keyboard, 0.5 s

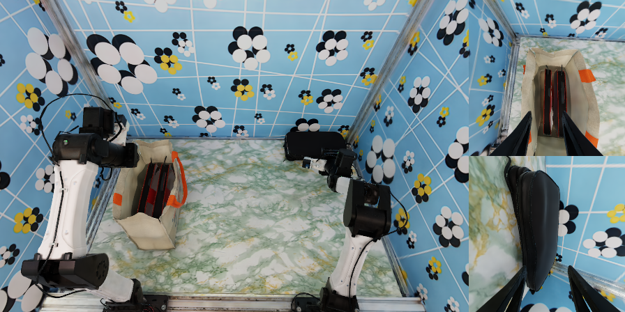R 390 826 670, -4 42 91, 2 -91 42, 61. L -327 577 461, -2 84 54, 100 0 3, 42. Camera 914, 0 78 63, 100 1 0

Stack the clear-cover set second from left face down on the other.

R> r56 s36 L> x1
